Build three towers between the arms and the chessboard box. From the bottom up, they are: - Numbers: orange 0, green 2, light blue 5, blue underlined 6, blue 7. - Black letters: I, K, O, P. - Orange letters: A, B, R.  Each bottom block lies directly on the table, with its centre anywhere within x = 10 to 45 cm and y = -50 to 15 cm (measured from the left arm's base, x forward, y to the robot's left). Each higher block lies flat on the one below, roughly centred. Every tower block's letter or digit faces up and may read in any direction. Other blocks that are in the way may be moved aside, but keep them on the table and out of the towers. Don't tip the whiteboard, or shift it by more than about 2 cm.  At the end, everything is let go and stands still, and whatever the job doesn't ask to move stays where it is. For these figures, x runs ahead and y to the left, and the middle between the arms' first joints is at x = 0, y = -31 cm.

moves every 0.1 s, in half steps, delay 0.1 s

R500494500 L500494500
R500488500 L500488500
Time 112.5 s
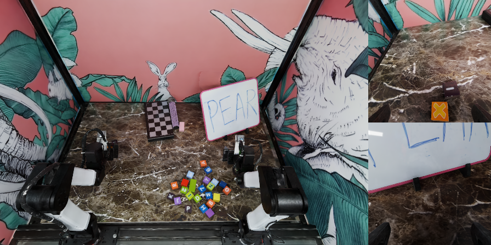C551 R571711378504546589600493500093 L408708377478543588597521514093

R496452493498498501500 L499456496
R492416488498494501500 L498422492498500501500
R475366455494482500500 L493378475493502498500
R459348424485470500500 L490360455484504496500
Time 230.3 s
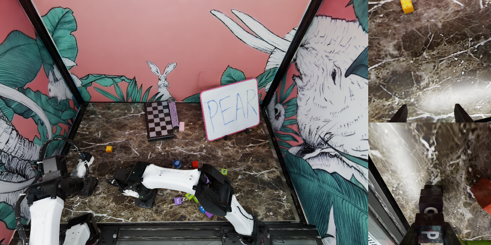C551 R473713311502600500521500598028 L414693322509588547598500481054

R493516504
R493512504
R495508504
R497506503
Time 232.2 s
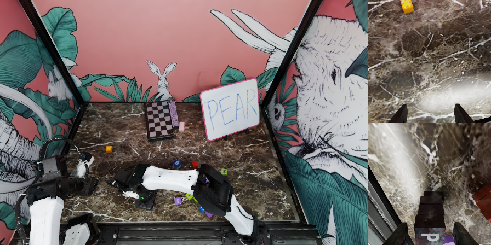C551 R472715311501600500520500598053 L414693322509588547598500481054

R512414505500504500500
R545414515500516500500
R581420523500528500500
R626440536500546500492
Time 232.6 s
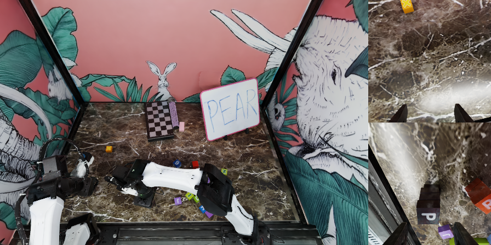C551 R474708312501600500522500598053 L414693322509588547598500481054

R649458544500556500492
R656474548501562502491
R647482551502562506500
R638486551504562507500
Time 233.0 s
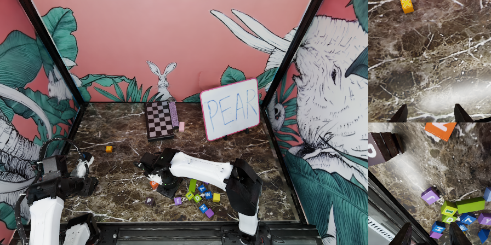C551 R496703318504600498544499590044 L414693322509588547598500481054

R636488550505560509500
R618508544506554509500
R604528538506546507500
R563552524504530507500
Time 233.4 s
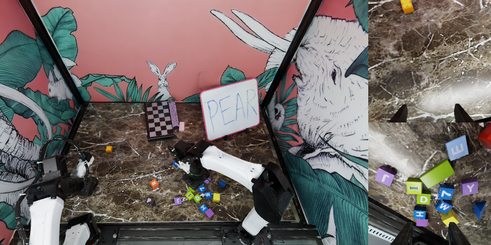C551 R523704327503600498573499568042 L414693322509588547598500481054

R532564518506518507500
R504548515506508509500
R490530515508504508500
R485512514506502509500
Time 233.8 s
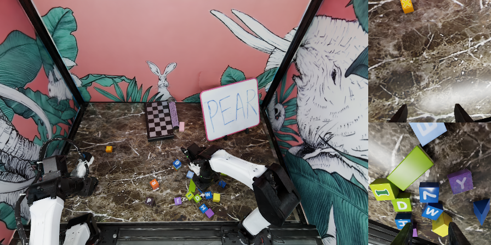C551 R531713328503600497580499561042 L414693322509588547598500481054

R490506509504502505500
R495504504
hold
hold
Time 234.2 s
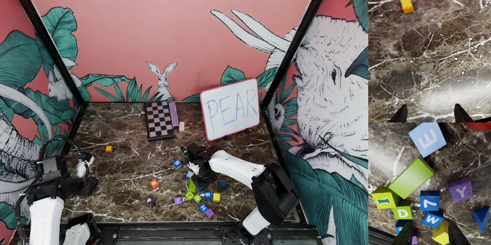C551 R529714329501600500580499560042 L414693322509588547598500481054

hold
hold
hold
R502512499
R502524501
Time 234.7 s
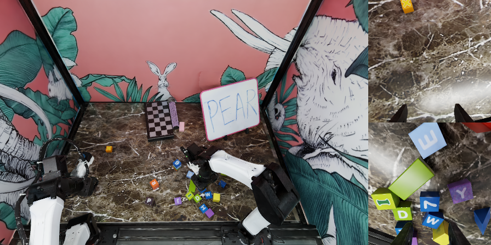C551 R529715330501600500580499560042 L414693322509588547598500481054

R501532502
R499536502
R495532505
R493526506
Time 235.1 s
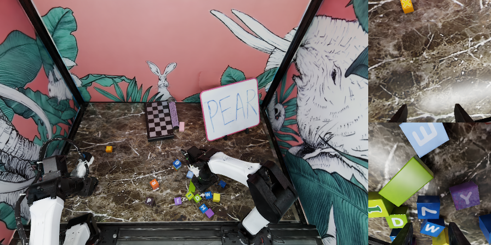C551 R530720329502600499580499560042 L414693322509588547598500481054

R493522506
R493520506
R495518505
R497516503
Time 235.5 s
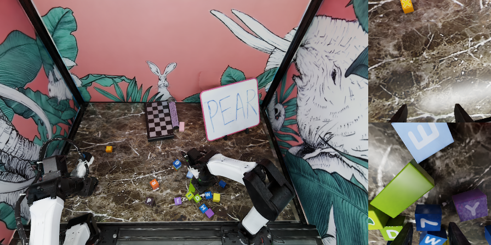C551 R530723329502600499580499560042 L414693322509588547598500481054

R497514503
R497512503
R497508503
R497504503
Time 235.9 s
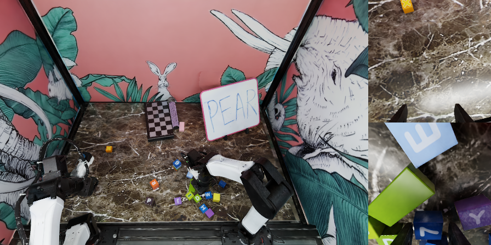C551 R530726329501600500580499560042 L414693322509588547598500481054

hold
hold
hold
hold
R499502498500500500477
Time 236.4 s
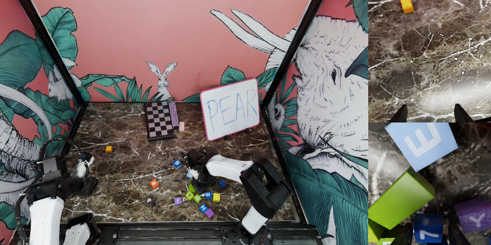C551 R529726330501600500580499560042 L414693322509588547598500481054

R499502498500500500477
R499500498500500500488
R500500500500500500491
R499500498500500500491
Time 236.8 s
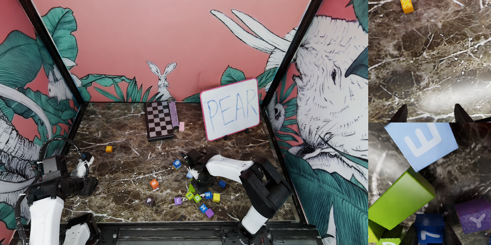C551 R529726330501600500580499560028 L414693322509588547598500481054

R500500500500500500491
R500490500
R500482500
R495440504
R488398509
R457354539502494501490
R430334561503492503490
R403366578499486498490
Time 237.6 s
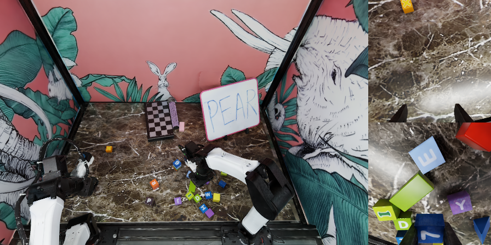C551 R525712335499600502580499560028 L414693322509588547598500481054

R391414580492482492490
R403470568486482487490
R416494558489482489490
R452508530491486490490
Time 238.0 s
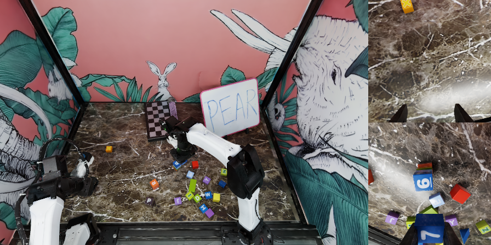C551 R506699352497600504577500564028 L414693322509588547598500481054

R474514511494488493490
R494514493495490495490
R496510493497492497490
R496504495499494498490
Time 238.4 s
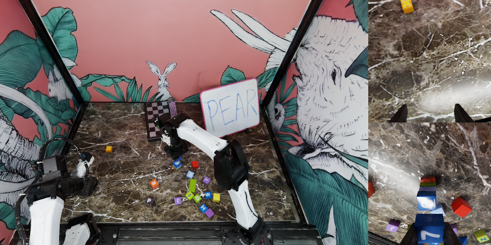C551 R500702357500600501575499567028 L414693322509588547598500481054

R496502495499494498490
R496502495499494498490
R495502495499494498490
R495502495499494498490
R496502495499494498490
R496502495
hold
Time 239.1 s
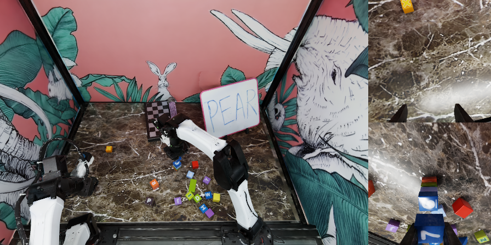C551 R499703356501600500573499568028 L414693322509588547598500481054

hold
hold
hold
R500514500
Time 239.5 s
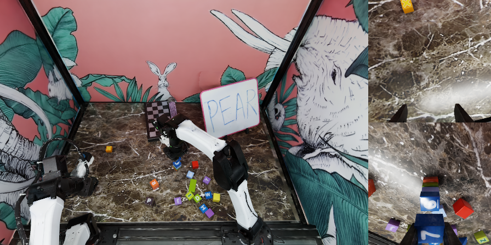C551 R499703356501600500572499569028 L414693322509588547598500481054

R500528500500498500490
R500536500
R499538502
R495528505
R494524508
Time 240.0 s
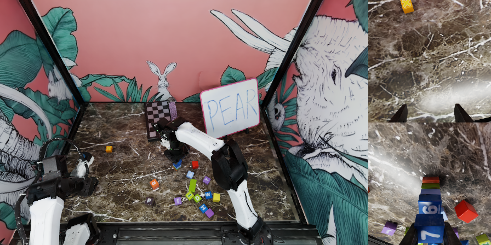C551 R500708355502600499572499570028 L414693322509588547598500481054

R494518508
R495516505
R497512505
R497510505
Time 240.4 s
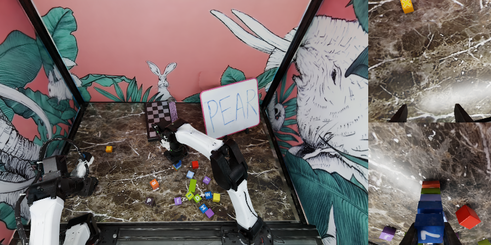C551 R499710355502600499572499570028 L414693322509588547598500481054

R497506505
R497504505
R499504502
R499504502
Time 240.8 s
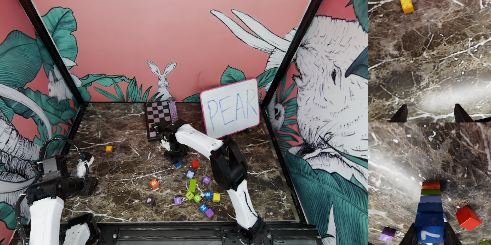C551 R499710355501600499572499570028 L414693322509588547598500481054

R499504502
hold
hold
hold
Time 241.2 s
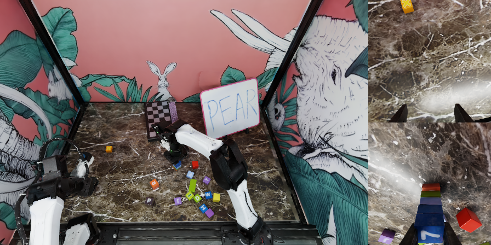C551 R499711356501600500572499570028 L414693322509588547598500481054

R502500499498500501526
R502500499498500501526
R502500499500500500517
hold
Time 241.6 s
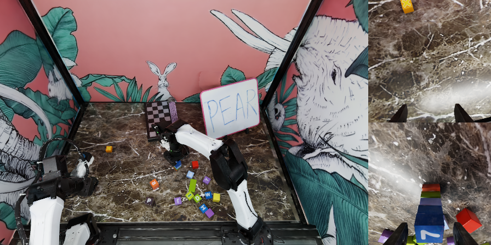C551 R499711356501600500572499570053 L414693322509588547598500481054

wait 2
R501488502
R500480500
R499436498
R498394494503500503500
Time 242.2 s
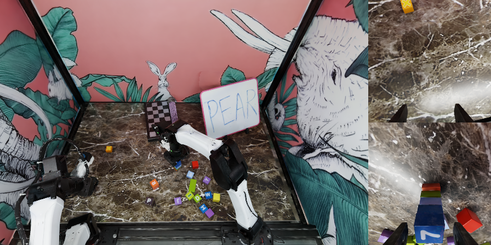C551 R499711356501600500572499570053 L414693322509588547598500481054

R498354478509500510500
R506340453512500513500
R511356420517500518500
R508372407526502526500
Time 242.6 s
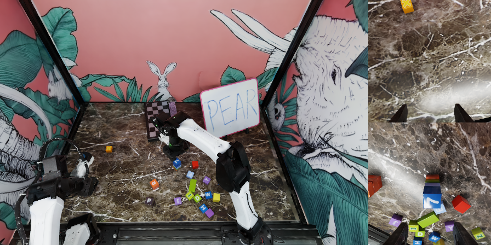C551 R498694354497600504571499571053 L414693322509588547598500481054

R508416400529504529500
R500454411531506531500
R490476426534508534500
R483478436537510538500
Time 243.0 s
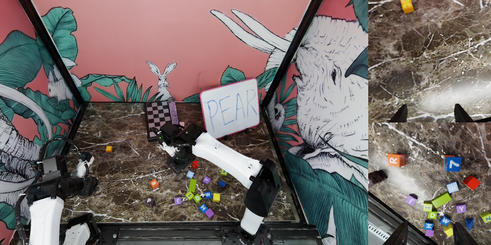C551 R502684334487598513568500573053 L414693322509588547598500481054

R479472452536510540500
R477464463536512540500
R478464487527512532500
R480468501521512525500
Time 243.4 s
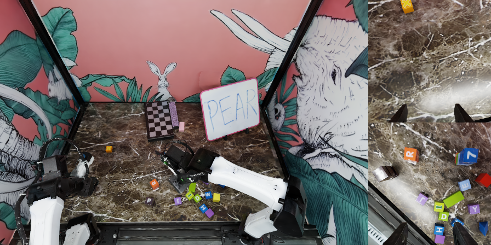C551 R502684322475593525567499574053 L414693322509588547598500481054

R483472513515512519500
R487476514512510515500
R491474511509508512500
R492474508509508512500
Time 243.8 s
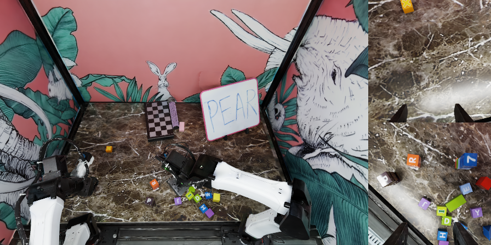C551 R501684322471591530569498572053 L414693322509588547598500481054

R494474508508506512500
R494474508508506512500
R493478506507504511500
R495486505504504505500
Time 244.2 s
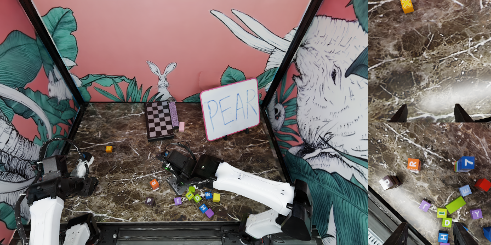C551 R500682323469589532571499571053 L414693322509588547598500481054

R497496503
hold
hold
hold
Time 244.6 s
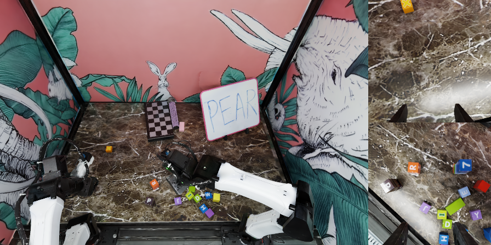C551 R500681323468588534572500570053 L414693322509588547598500481054

hold
hold
hold
hold
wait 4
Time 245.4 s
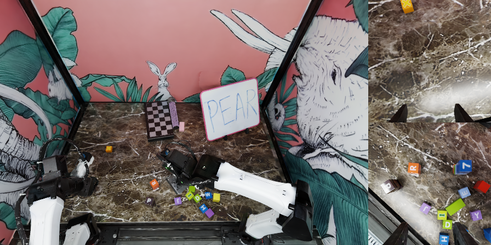C551 R499680323468588534572500570053 L414693322509588547598500481054

hold
hold
hold
hold
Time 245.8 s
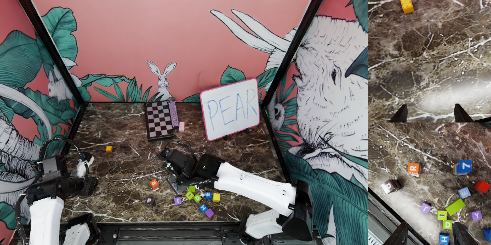C551 R499680323468588534572500570053 L414693322509588547598500481054

done
